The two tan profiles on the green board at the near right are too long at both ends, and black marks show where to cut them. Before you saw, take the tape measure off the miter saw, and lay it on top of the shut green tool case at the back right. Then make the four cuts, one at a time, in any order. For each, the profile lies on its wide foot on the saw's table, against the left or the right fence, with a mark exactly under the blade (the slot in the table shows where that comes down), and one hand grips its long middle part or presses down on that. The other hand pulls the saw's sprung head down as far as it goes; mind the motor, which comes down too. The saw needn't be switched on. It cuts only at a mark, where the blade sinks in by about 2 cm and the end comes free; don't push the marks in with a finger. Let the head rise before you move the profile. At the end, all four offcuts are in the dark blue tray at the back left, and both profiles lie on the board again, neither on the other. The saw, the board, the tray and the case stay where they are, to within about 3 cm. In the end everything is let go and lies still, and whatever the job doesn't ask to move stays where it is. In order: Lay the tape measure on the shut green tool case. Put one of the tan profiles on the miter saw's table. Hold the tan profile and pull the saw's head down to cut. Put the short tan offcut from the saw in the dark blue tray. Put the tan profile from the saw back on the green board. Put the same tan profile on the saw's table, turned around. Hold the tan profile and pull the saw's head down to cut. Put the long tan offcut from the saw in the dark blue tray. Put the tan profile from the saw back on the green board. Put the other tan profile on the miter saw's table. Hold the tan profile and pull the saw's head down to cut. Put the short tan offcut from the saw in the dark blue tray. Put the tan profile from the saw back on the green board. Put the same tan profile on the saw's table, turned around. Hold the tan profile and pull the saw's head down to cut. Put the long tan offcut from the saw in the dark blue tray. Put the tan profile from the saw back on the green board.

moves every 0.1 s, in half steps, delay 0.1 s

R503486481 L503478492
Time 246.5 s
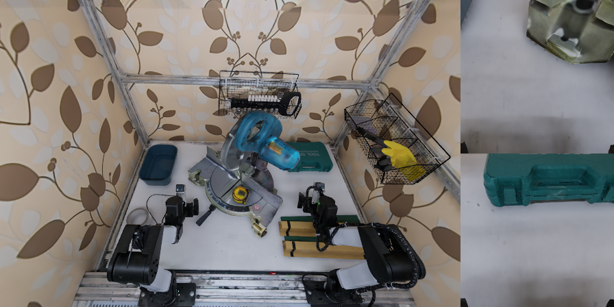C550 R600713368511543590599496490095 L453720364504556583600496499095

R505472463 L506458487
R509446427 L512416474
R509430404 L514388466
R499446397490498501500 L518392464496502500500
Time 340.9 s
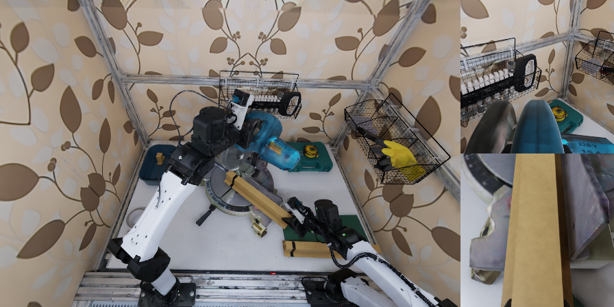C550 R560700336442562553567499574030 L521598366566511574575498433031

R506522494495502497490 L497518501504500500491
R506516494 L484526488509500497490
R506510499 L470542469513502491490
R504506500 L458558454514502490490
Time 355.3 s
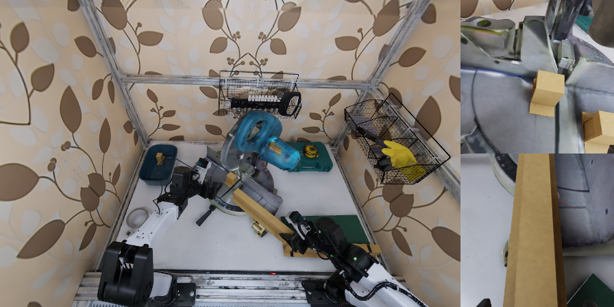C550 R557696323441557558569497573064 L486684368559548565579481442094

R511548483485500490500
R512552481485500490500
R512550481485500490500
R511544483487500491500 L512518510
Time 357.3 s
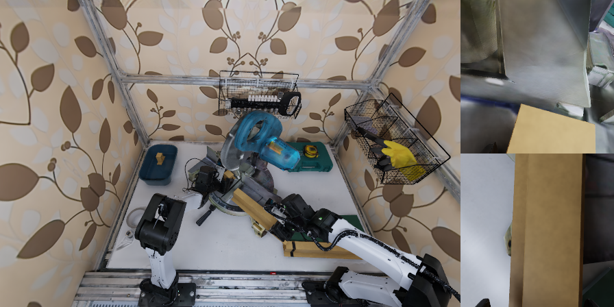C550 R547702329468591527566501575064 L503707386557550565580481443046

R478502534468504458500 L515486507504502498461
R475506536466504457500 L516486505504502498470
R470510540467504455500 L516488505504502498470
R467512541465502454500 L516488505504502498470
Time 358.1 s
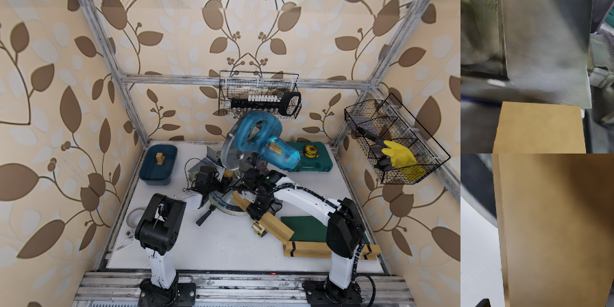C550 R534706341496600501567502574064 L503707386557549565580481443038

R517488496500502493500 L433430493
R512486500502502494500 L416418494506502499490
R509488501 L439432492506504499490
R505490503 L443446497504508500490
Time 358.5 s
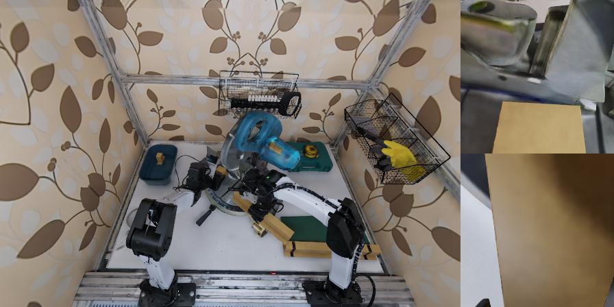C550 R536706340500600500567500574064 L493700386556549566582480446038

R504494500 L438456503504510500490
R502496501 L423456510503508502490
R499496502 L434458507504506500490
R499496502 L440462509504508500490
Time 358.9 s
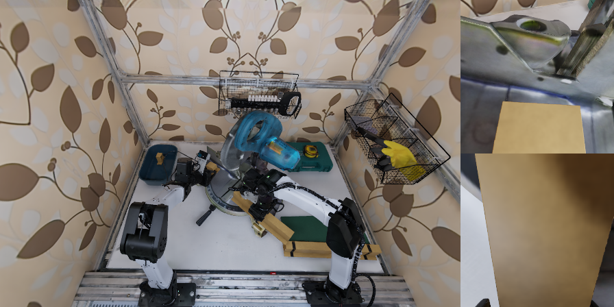C550 R537705340501600500568499574064 L480695390556549567582480447038

R497496501 L440468509504510500490
R497496501 L430466517504510500490
R497496501 L438478515502508501490
R497496501 L439492513498506503490
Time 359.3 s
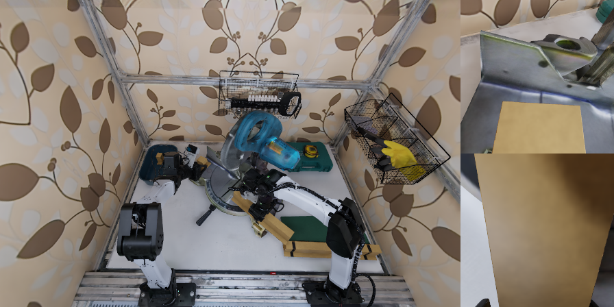C550 R537705340501600500568499574064 L469690394556547569582481446038

R499496502 L440502512495506504490
L426498519494502506490
L436498514495500504490
L436500514494498506490
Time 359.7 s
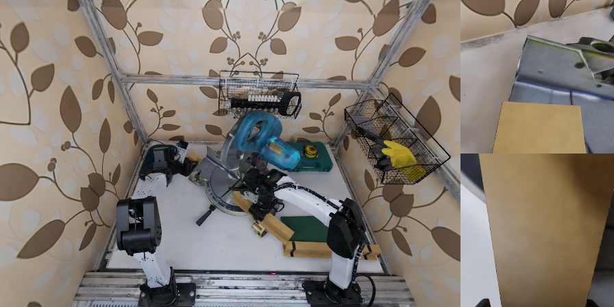C550 R537705340501600501568499574064 L458689399553550569584482449038

L436506514490496508490
L424508525489492510490
L433508516490492508490
L428516516488486511490
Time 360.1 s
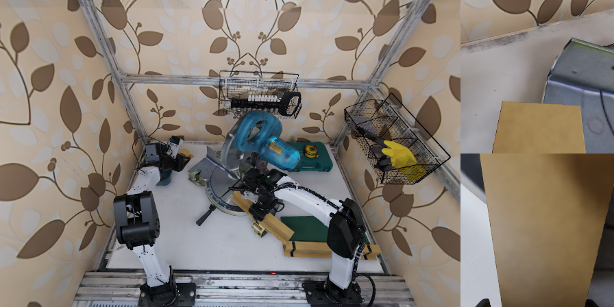C550 R537705340501600501568499574064 L448689404548553569587483453038

L427522517485482516490
L415522529484478518490
L432520518486482515490
L426524515485480516490
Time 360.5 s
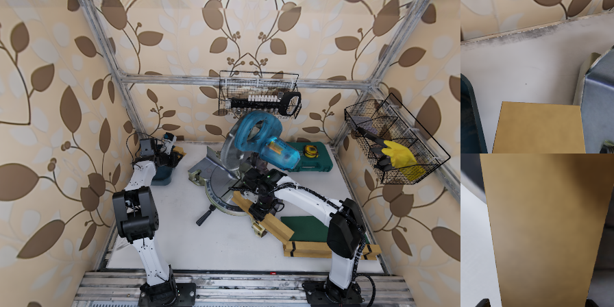C550 R537705340501600501568499574064 L440691409540559570591486461038

L426526515482478517490
L421524523483476520490
L433520512486482515490
L440520504485482512490
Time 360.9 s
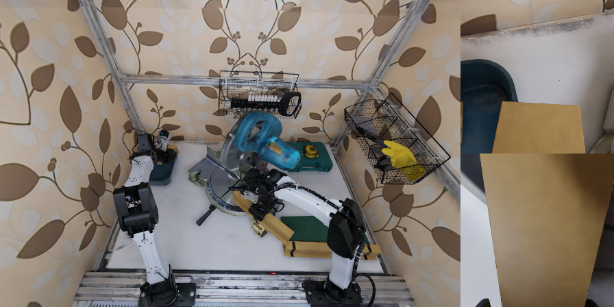C550 R537705340501600501568499574064 L430694414526567570596492472038

L447518501486484510490
L449514505488486511490
L453514503489486510490
L456514498490488508490
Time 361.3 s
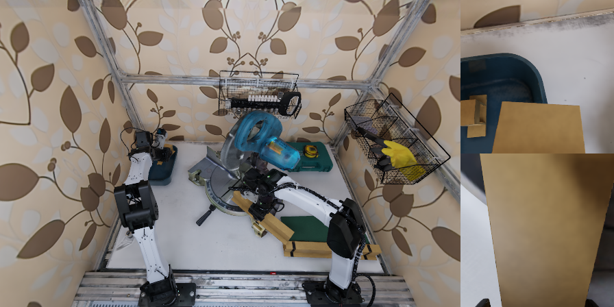C550 R537705340501600501568499574064 L425696417518571568597496478038

L462514497491490506490
L463512498492490505490
L465510499492490505490
L466508497492490505490
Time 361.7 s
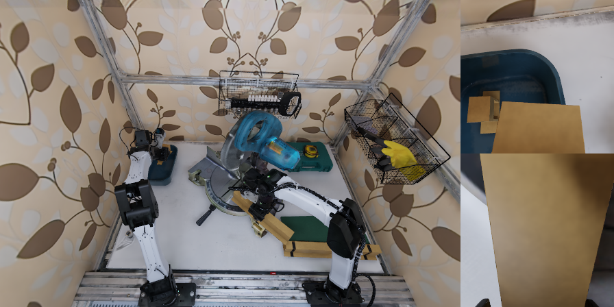C550 R537705340501600501568499574064 L422697418514572567598498481038

L467508496492492505490
L474506493493494503490
L478506490494494501490
L482506491496496500490
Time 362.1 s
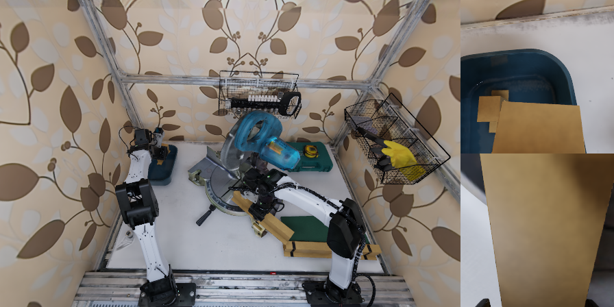C550 R537705340501600501568499574064 L420698419511574567599500484038

L482504491
L484504492
L484504492
L485504493
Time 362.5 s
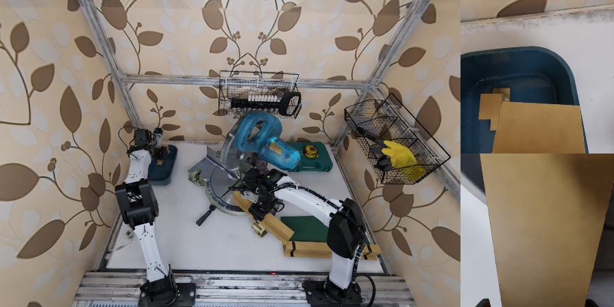C550 R537705340501600501568499574064 L419698418510574566599500485038

L492502495
hold
hold
hold
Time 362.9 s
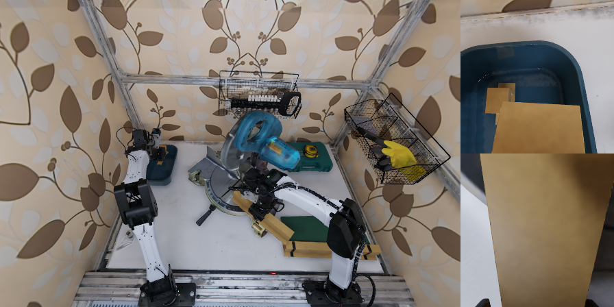C550 R537705340501600501568499574064 L417698417510575565599500486038

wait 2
R500502500500500500460
R500502500500500500460
R500500500500500500465
R498500499498500499481
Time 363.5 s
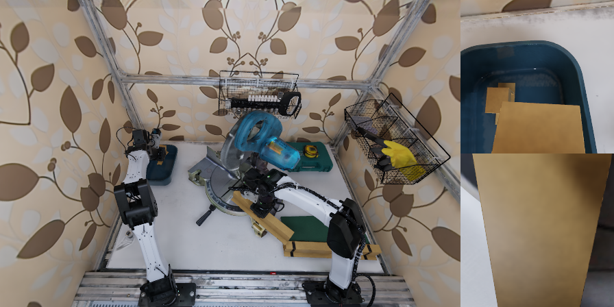C550 R537705340501600501568499574030 L417698417510575565599500486038

R500500500498500499481
R500502500498500499481
R501488498 L502514504
R503474495 L503530507
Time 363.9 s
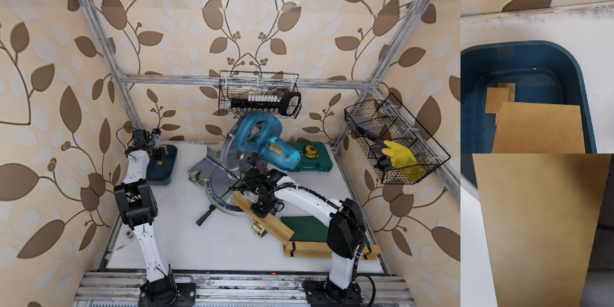C550 R537705340501600501568499574030 L417698417510575565599500486038

R523468475498492499490 L502552508
R545468453498484499490 L502574511
R555470440498480499490 L501578510
R563474431498474499490 L500568512
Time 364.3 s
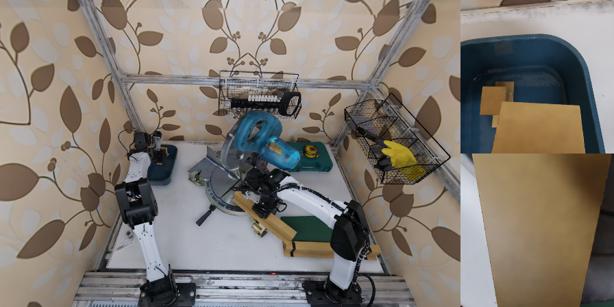C550 R541701336501600501565499576030 L417706418510576565599499486038

R563482431500472500490 L499556513
R566494426498470499490 L499550516
R545496448498476499490 L500536512
R545496455500474500490 L500536507
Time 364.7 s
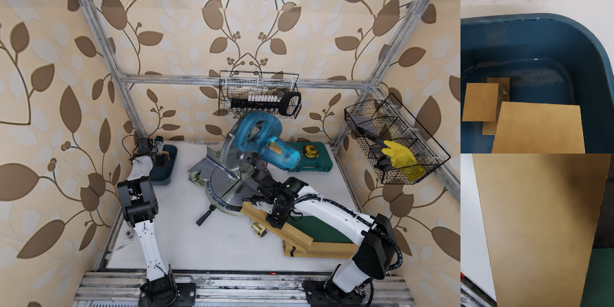C550 R550698327501600501557499582030 L417713419510575565599499486038

R552498452500472500490 L501534506
R570502438498468499490 L502536508
R552498455500474500490 L502532504
R561498475498474499490 L503530502
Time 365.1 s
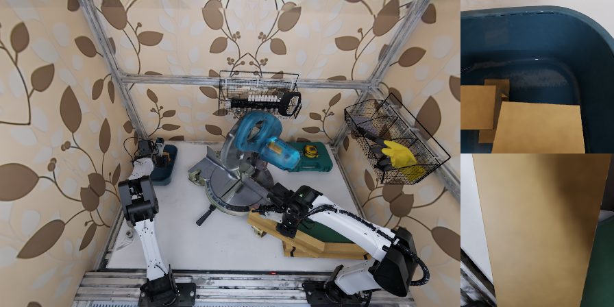C550 R558697319500600502545498589030 L416717421510575566599500486038

R572504487497472498490 L503524499
R591508487495470497490 L504522500
R595506497497468498490 L504520500498500499520
R591504511497466498490 L504520498498500499520
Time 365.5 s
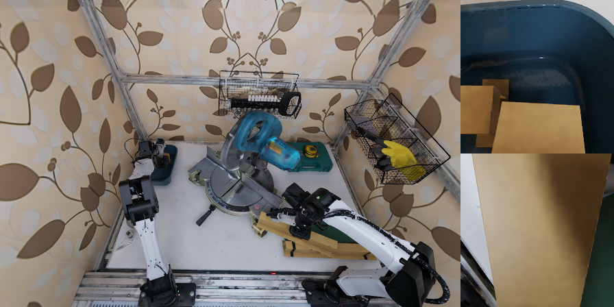C550 R571697319499600503537497593030 L416718421509574566599500486039

R587508520495464497490 L504518498498500499518
R557510511495468497490 L504514498
R556512512495468497490 L504516498
R560512517494468498490 L505516496
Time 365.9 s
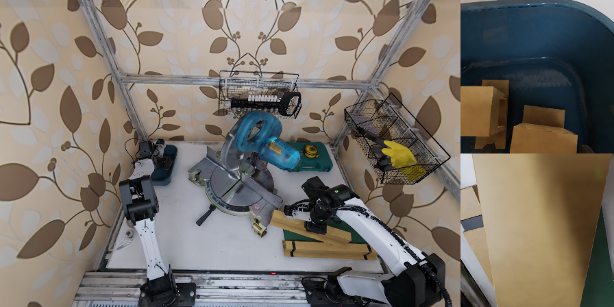C550 R582697324500600503528497596030 L416719421509574566599500486057

R577512528494470498490 L505514496
R555512521494476498490 L504508498
R550508525497472501490
R555502533499470502490
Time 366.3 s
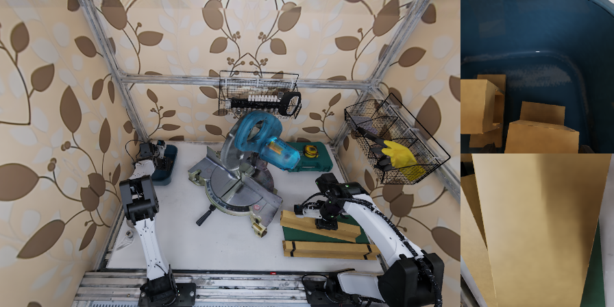C550 R592698327501600501520499598030 L416721420510575565599500486057

R572502544501470503490
R552504533500476500490
R546514532500472500490 L502482501
R551522532499472502490 L500466500
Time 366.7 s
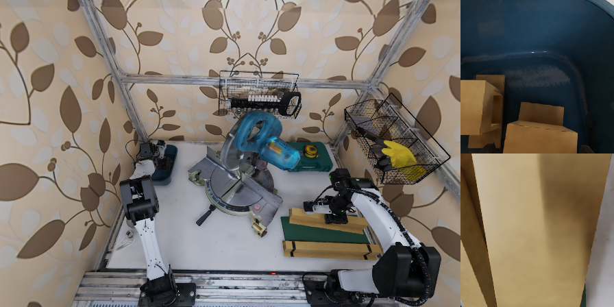C550 R602699333501600501512499599030 L417721421510575566599499486057

R555526533499476502490 L500458500
R540542526499482502490 L499428502
R514556516502482501490 L499400502
R503564507501486503490 L498386499
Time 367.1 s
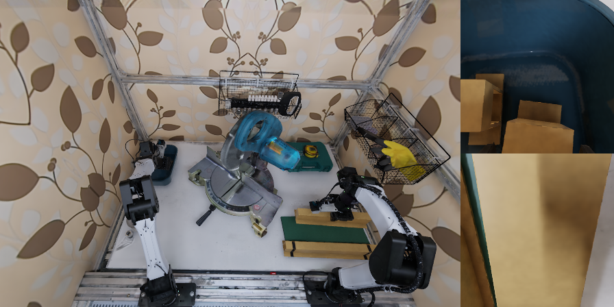C550 R610703337501600502506498600030 L417718421510576564599499486057

R499572497496492502490 L499376483
R498570499496494502490 L501372465
R496564502 L501370458
R497558501 L498364451506500502500
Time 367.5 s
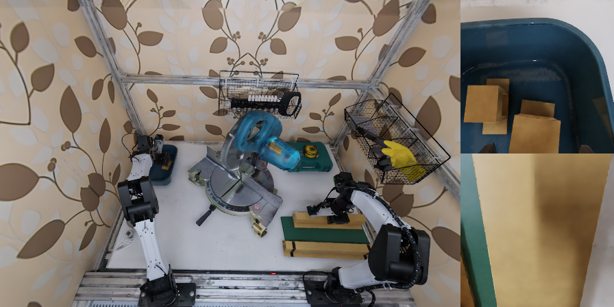C550 R610712337501600501503499600030 L417709419510577563599498486057

R497552501 L498368444506500502500
R497546498 L497382441
R496538495 L508398439506502502500
R497534493 L518416435
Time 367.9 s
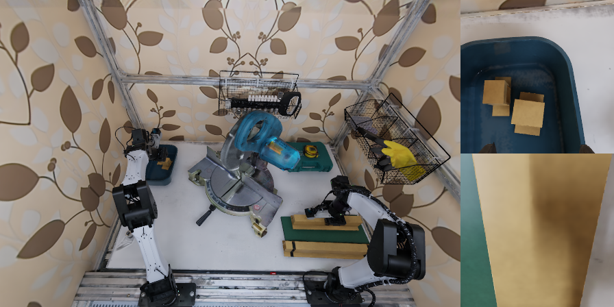C550 R610719338501600502503498600030 L419692413510575565599499486057

R497526491496498502540 L532424432503504502500
R495520490496496502540 L540418433506506502500
R496518488494496501534 L546412432509506501500
R495518482493498503507 L539422447509506501500
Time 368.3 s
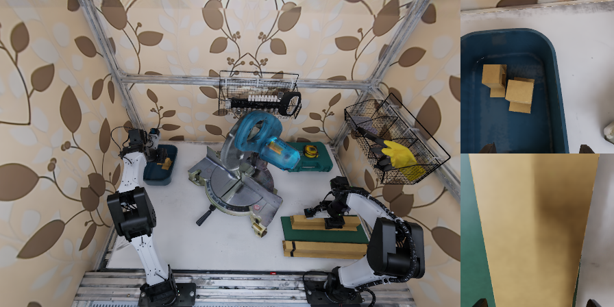C550 R610720339501600504503496600069 L422686405511575565599498485057

R496518481492498502500 L542422446509506501505
R495518478491498503500 L543426444507504500505
R495514482492498502500 L550426433506506499500
R496510488493498503500 L540432445506504499500
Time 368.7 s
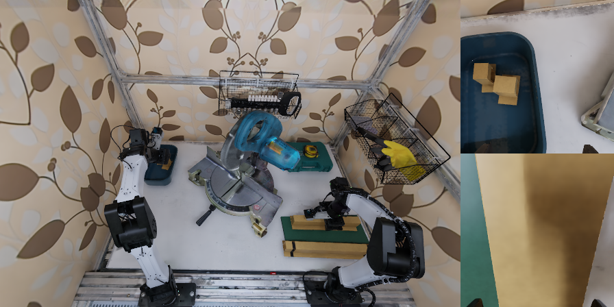C550 R610721338501600502502498600074 L430677397513574566598499482061

R497506491 L539428442507504500500
R497504493 L540432438
R496502495 L548432429503504499500
R498502496 L538438441
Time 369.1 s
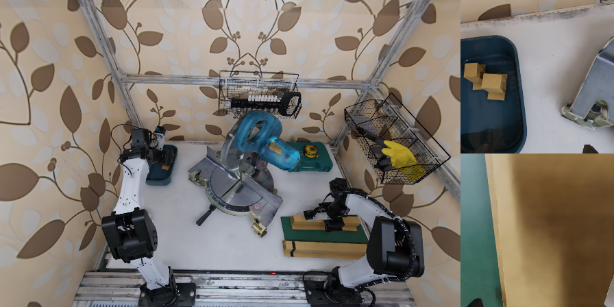C550 R610722337501600501501499600074 L436670391515572568598499479061

R498488496 L534436439506502502500
R498474496 L535440434504502500500
R500460500 L542438427
R501460506 L534442439504502500500
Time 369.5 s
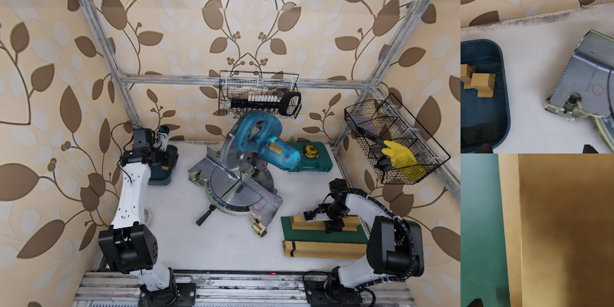C550 R609721336500600498501502600074 L443662384518570569597499476061

R502424511506500499500 L544432428507504500505
R500392507506500499500 L554422416507508500505
R498398485508500498500 L563420410508512498500
R493424455 L559418412508512498500
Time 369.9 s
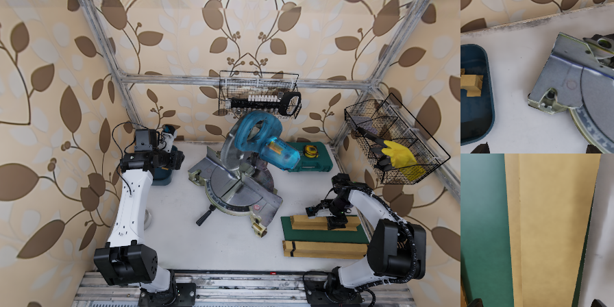C550 R610710338500600502501498600074 L453653374523568570595498470066

R489458421 L550422423509512497500
R489478436494502501500 L532438442508508498500
R491488437 L535440442508510498500
R490494434 L541436436509514497500
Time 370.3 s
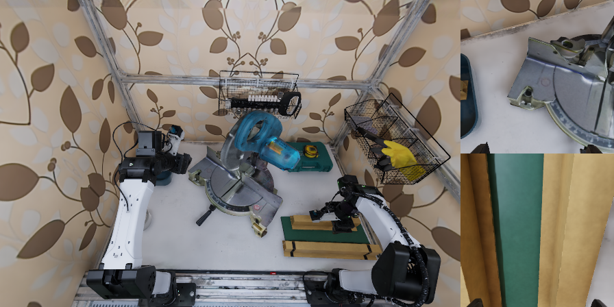C550 R608705328500600500501500600074 L461646366528566570593498464066

R489496421 L551424431513518494500
R490492441 L539430439513514494500
R492502450 L540430438513516494500
R493516452 L544434435513518494500
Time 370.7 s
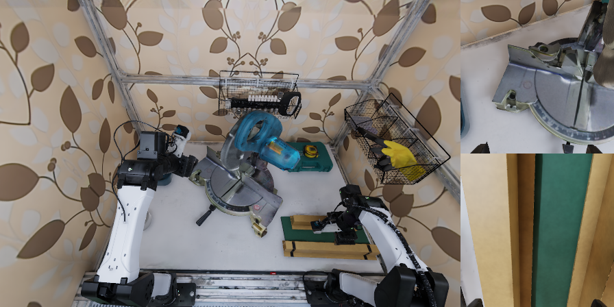C550 R607705318500600500501500600074 L468638360535563570590498456066

R493524444500504500500 L554430430513522494500
R496514462 L540438438513518494500
R499502483506504499500 L537434438513518494500
R501498498506504499500 L534440439513518494500
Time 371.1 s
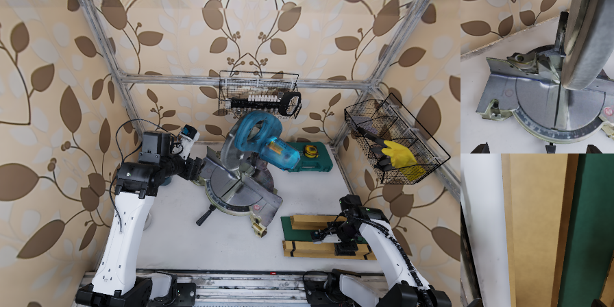C550 R606709310500600499502501600074 L476632354544559568585498447066

L539440439512518493500
R502496501 L532446442512516493500
R502496504 L522450450510512495500
R502496504 L516456453510510495500
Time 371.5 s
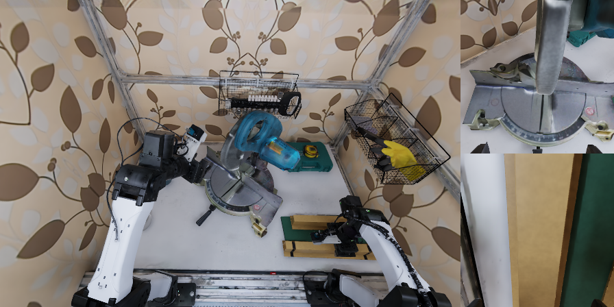C550 R606709310500600499502501600074 L483626348551556565579498439066

R501496503 L513458458509508497500
L508462462508508495500
L505462466508506495500
L503468469508506495500
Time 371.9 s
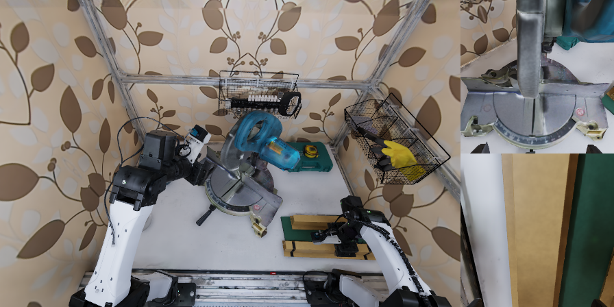C550 R606708310500600501503499600074 L486623345555554564577499436066

L508472469507506497500
L508472469507506497500
L504472472507504497500
L498474477507502497500
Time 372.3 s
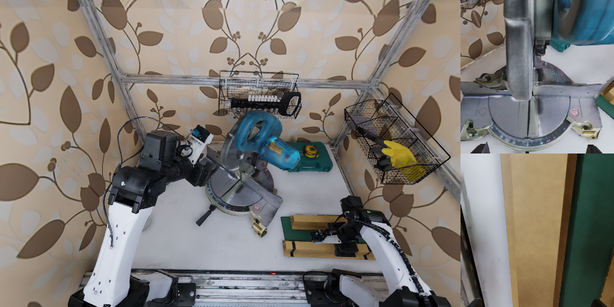C550 R606708310500600501503499600074 L488622344557553563575499434066

L493480481506500499500
L493480481506500499500
L493480481506500499500
L492478483507500497500
L494482484506500499500
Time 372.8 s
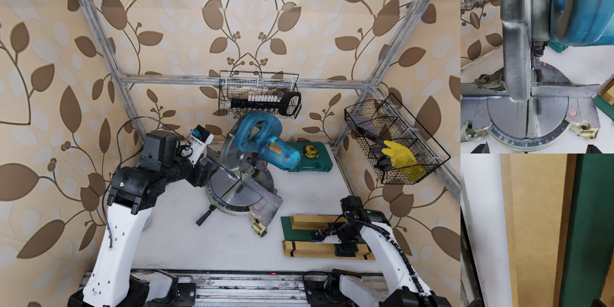C550 R606708310500600501503499600074 L488621343557552563575499433066

L494486487
L497490491
L498496496
hold
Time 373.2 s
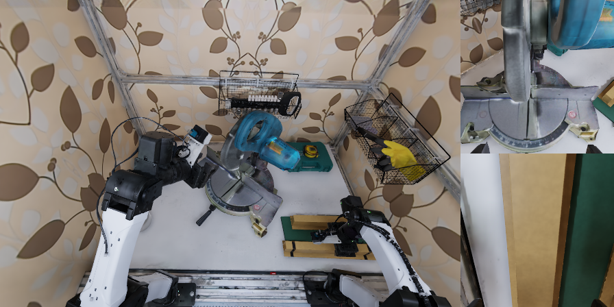C550 R606708310500600501503499600074 L487618341558551564575500433066

hold
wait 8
R502512501
R501524498
R501546498
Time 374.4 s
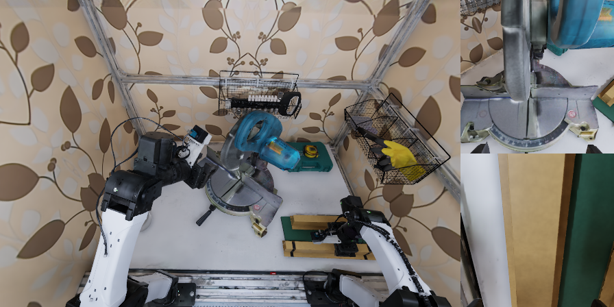C550 R606710310500600501503499600074 L487619341558551564575499433066

R501558498
R502558504500502500500
R503552509
R504536512
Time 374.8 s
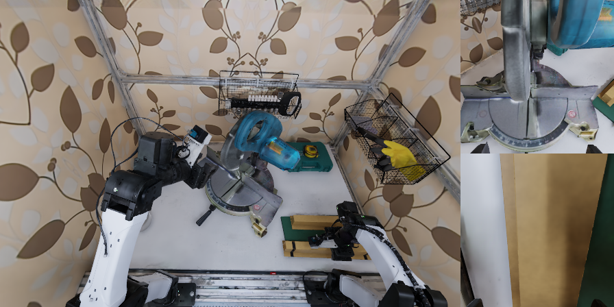C550 R605718309500600499503502600074 L487619341558551564575499433066

R503526509
R503514509506502499460
R502508504503502499460
R503504502500502500460
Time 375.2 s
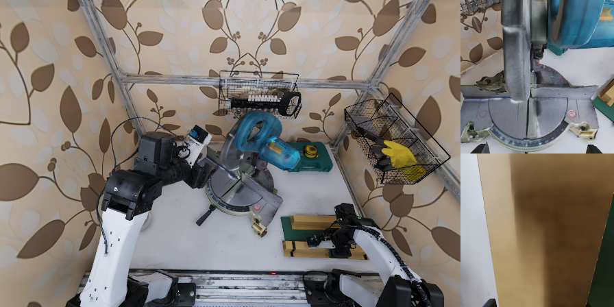C550 R605721310500600501503499600035 L487619341558551564575499433066

R503502499500502500475
R503502499500502500481
R501502498500502500481
R501502498500502500482
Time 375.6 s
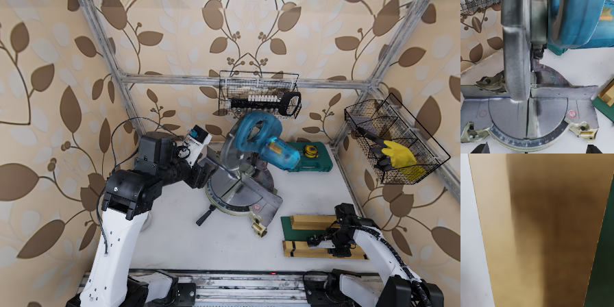C550 R606721310500600501504499600030 L487619341558551564575499433066

R501478498
R501454498
R500406500
R498364503
